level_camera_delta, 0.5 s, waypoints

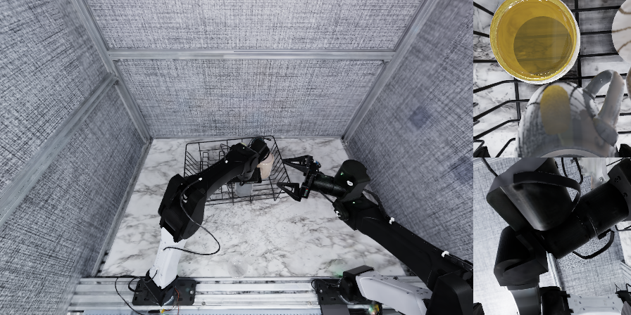R 149 501 348, -94 4 34, -5 97 -24, 95. L 24 680 443, -5 95 31, 100 3 7, 90. Camera 795, 0 77 64, 100 0 0

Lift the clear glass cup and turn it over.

R500500500500500500501 L497465433493515499501
